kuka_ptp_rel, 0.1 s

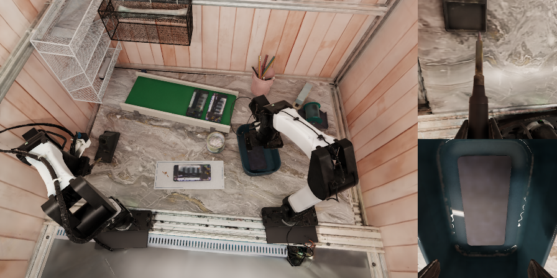R joints 21 89 64 -65 1 17, 246 -213 98, -1 0 -100, 7 -100 0, 86. L joints 45 71 56 -73 7 53, 153 427 131, 10 -7 -99, -14 -99 6, 19. Camera -151 0 942, 46 -2 -89, -3 -100 0

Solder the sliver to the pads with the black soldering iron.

R: GRIP(87.0)
L: PTP_REL {A1 -1.34, A2 0.28, A3 -0.12, A4 0.89, A5 -0.09, A6 -1.33}
L: GRIP(0.0)
